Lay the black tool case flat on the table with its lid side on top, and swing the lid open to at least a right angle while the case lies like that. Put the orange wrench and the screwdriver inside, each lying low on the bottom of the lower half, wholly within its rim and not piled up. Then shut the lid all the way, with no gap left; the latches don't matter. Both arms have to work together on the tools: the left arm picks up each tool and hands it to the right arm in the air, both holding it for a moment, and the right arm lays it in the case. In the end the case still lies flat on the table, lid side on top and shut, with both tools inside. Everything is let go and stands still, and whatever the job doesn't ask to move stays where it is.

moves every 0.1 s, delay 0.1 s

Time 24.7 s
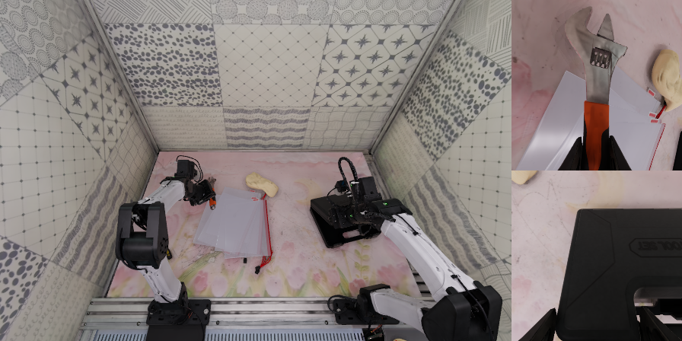C551 R575683350488590541597501525076 L455701382540583540580447529026

R496477519495500498500 L544436497519507470490
R496479519495500498500 L545436495519508469490
R496481519494500498500 L546436493519509468490
R496483519493500498500 L545436492519509468490
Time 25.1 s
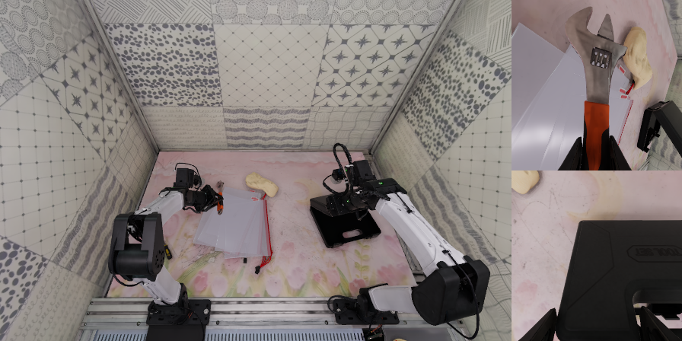C551 R573677357490593535597501525076 L465697374560570539564429528026

R496484519493500498500 L545435492518509468490
R496486517493500498500 L545434491519510467490
R496488516492500498500 L544433490519510467490
R498492509494500498500 L533436498520508474490
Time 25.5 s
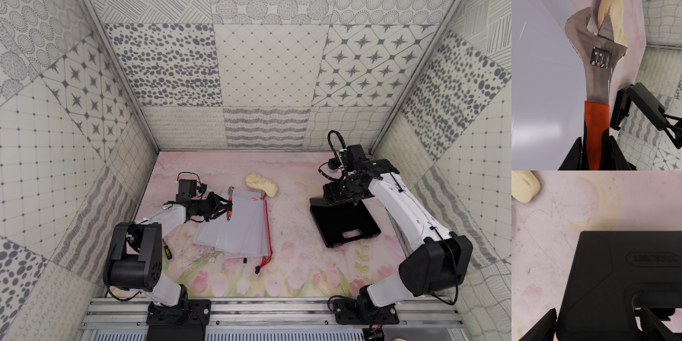C551 R571673364492595529597501525076 L476694366577552537544415528026

R499493508495500498500 L530435498521508476490
R499494505494500498500 L528435500522508477490
R499493507494500498500 L528437496522508477490
R499494505496500499500 L523440499521507482490
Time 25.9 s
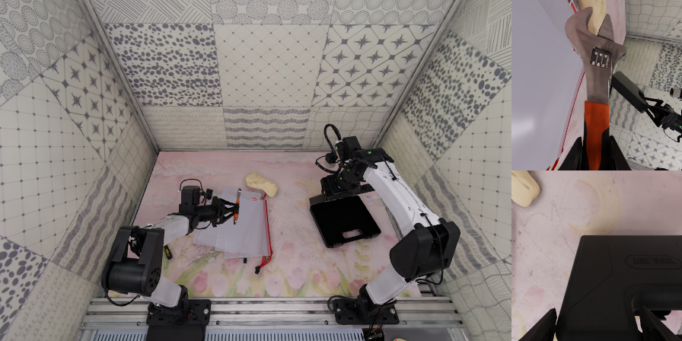C551 R570671369493597524597501525076 L484691361586536535527408529026

R500496502496500499500 L519441501521507484490
R500496502496500499500 L517442503522506485490
R500495503496500499500 L516445500521506486490
R500496503497500499500 L516449498520506487490
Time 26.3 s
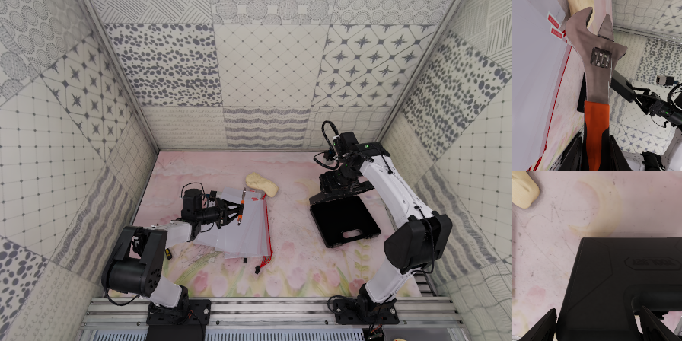C551 R570671371494597521597501525076 L488687359590526534517405527026

R500496502 L515452499520506488490
R500496501497500499500 L513453500520505488490
R500496502497500499500 L513455500519505489490
R500496502 L512457499519505489490
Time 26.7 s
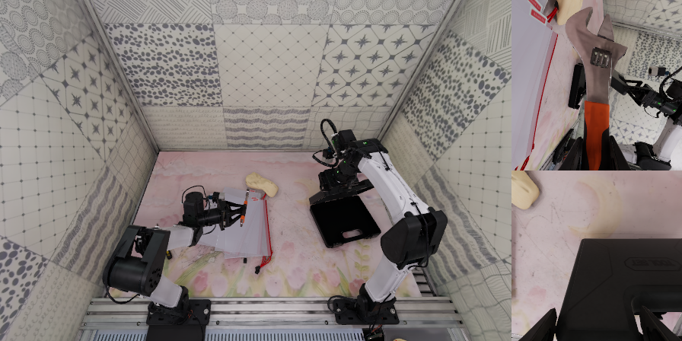C551 R570670372494598520597501525076 L491685357592519533510404526026

R500496500 L511457501519505491490
R501497499 L508458502519504493490
R501497498 L507459504519504494490
R501497498 L506461504519503495490
